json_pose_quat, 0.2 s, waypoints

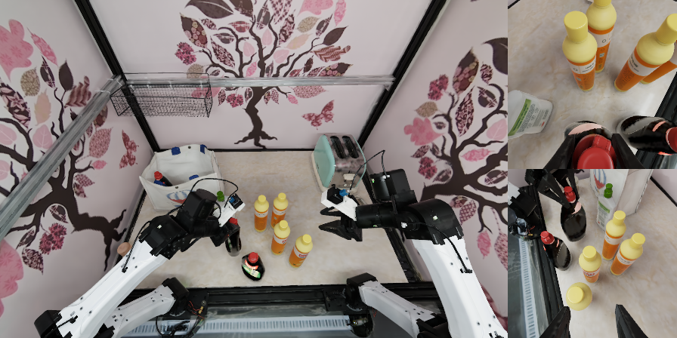R 149 -158 323, 25 72 -65, 94 -34 -1, 44. L 184 108 234, 38 -57 -73, -82 -57 1, 32. Camera -107 49 856, 64 -2 -76, -3 -100 0
{"right": {"position": [0.149, -0.158, 0.323], "rotation": [0.244, -0.743, -0.522, -0.340], "gripper": 0.044}, "left": {"position": [0.184, 0.108, 0.234], "rotation": [0.175, 0.825, -0.430, 0.322], "gripper": 0.032}}

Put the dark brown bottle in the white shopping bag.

{"right": {"rotation": [0.245, -0.744, -0.522, -0.339], "gripper": 0.045}, "left": {"position": [0.210, 0.096, 0.313], "rotation": [0.175, 0.792, -0.459, 0.362], "gripper": 0.000}}
